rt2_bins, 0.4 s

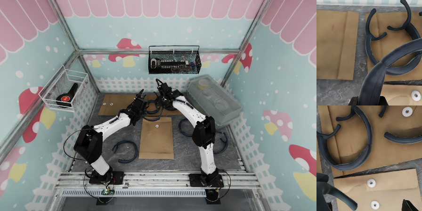R 445 -32 181, 47 17 -86, -14 -95 -27, 69. L 416 128 161, 75 1 -66, 4 -100 2, 20. Camera -151 -6 914, 63 1 -78, 2 -100 1

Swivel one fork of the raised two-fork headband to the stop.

0 137 122 132 128 129 129 62 129 128 128 128 128 128 255
